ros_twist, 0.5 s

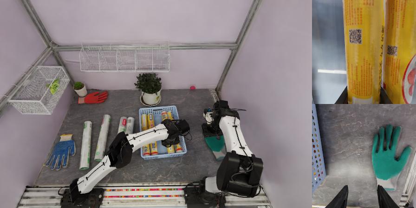R 277 -354 141, 20 3 -98, 10 -99 -1, 46. L 284 -146 31, 24 -3 -97, 11 -99 6, 38. Camera -114 -61 879, 63 -1 -77, -1 -100 0

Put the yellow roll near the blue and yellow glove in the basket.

right_twist: {linear: {x: 0.000, y: 0.000, z: 0.000}, angular: {x: 0.00, y: 0.00, z: 0.00}}
right_gripper: {position: 0.046}
left_twist: {linear: {x: 0.000, y: -0.003, z: 0.001}, angular: {x: 0.02, y: 0.00, z: 0.01}}
left_gripper: {position: 0.053}
